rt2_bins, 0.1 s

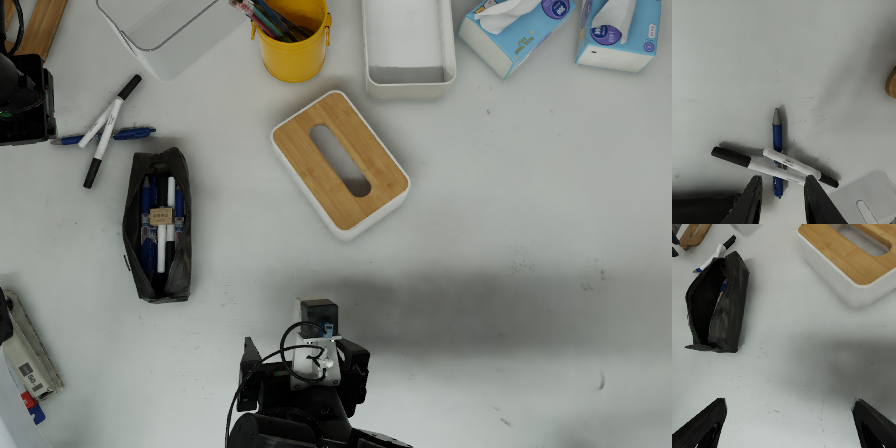R 189 42 125, 68 28 -68, 11 -95 -28, 88. L 473 361 82, 10 0 -100, 99 12 10, 28. Camera 153 6 868, 23 -2 -97, 0 -100 2

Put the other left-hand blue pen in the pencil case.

0 128 128 128 128 128 128 1 130 128 118 128 129 128 173
